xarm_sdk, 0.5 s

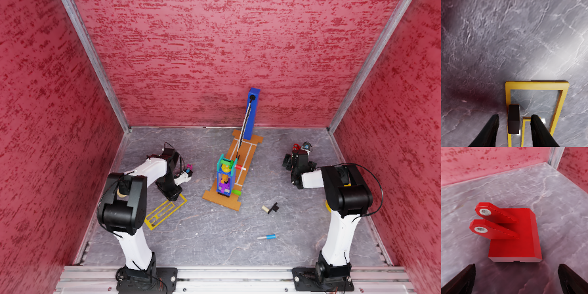R 498 -335 37, 78 -36 -52, -41 -91 1, 88. L 312 264 28, -1 0 -100, -71 -70 1, 34. Camera -127 61 893, 64 -1 -77, 0 -100 1
right.set_servo_cartesian([498.0, -334.9, 37.1, 178.6, -58.8, -23.0])
right.set_gripper_position(845)
left.set_servo_cartesian([311.8, 264.1, 28.1, 179.7, 0.2, -45.6])
left.set_gripper_position(328)

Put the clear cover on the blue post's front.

right.set_servo_cartesian([498.0, -335.0, 37.2, 178.5, -58.8, -23.0])
right.set_gripper_position(846)
left.set_servo_cartesian([311.8, 263.0, 20.6, 179.8, -0.1, -45.5])
left.set_gripper_position(335)
